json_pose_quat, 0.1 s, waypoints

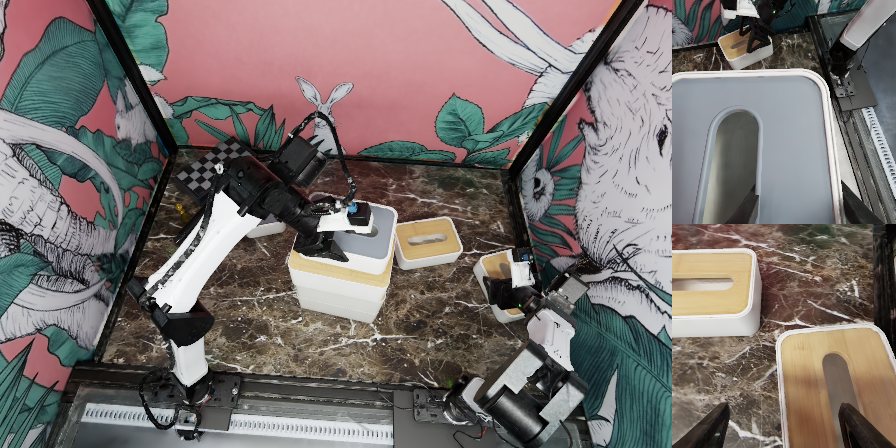R 298 -423 110, 73 18 -66, 22 -98 -2, 74. L 229 -15 363, -12 -69 -72, -99 16 0, 46. Camera -94 -4 988, 51 1 -86, 6 -100 3
{"right": {"position": [0.298, -0.423, 0.110], "rotation": [0.053, -0.905, -0.097, -0.411], "gripper": 0.074}, "left": {"position": [0.229, -0.015, 0.363], "rotation": [0.287, 0.600, -0.706, 0.242], "gripper": 0.046}}

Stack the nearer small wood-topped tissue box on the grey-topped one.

{"right": {"position": [0.302, -0.437, 0.104], "rotation": [0.036, -0.905, -0.075, -0.417]}, "left": {"position": [0.226, -0.015, 0.365], "rotation": [0.291, 0.593, -0.709, 0.245], "gripper": 0.000}}
